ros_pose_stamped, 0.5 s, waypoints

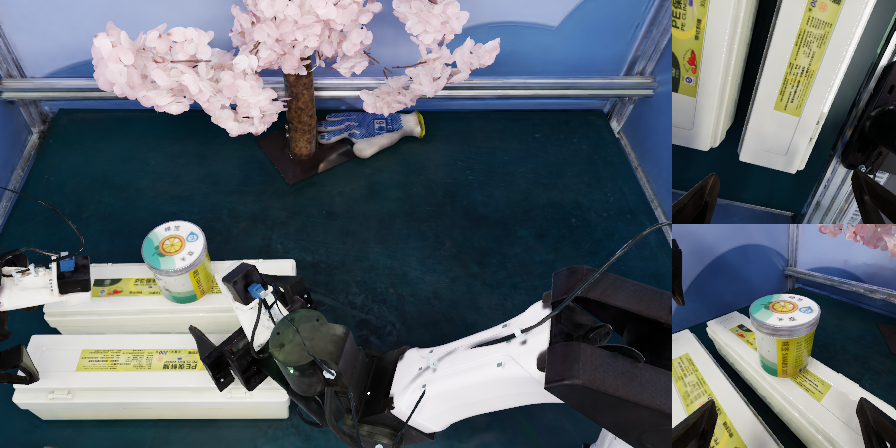R 215 119 154, 70 68 -22, 70 -71 2, 96. L 174 350 163, 4 -16 -99, -95 -31 1, 97. Camera -127 -5 739, 63 -1 -78, -1 -100 0
right_pose: {position: {x: 0.2150, y: 0.1188, z: 0.1542}, orientation: {x: -0.722, y: -0.303, z: -0.578, w: 0.230}}
right_gripper: {position: 0.0959}
left_pose: {position: {x: 0.1738, y: 0.3497, z: 0.1626}, orientation: {x: 0.806, y: -0.586, z: 0.062, w: 0.053}}
left_gripper: {position: 0.0967}

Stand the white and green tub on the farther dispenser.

right_pose: {position: {x: 0.2138, y: 0.1165, z: 0.1642}, orientation: {x: -0.722, y: -0.295, z: -0.579, w: 0.237}}
right_gripper: {position: 0.0963}
left_pose: {position: {x: 0.1735, y: 0.3494, z: 0.1625}, orientation: {x: 0.806, y: -0.586, z: 0.062, w: 0.053}}
left_gripper: {position: 0.0968}
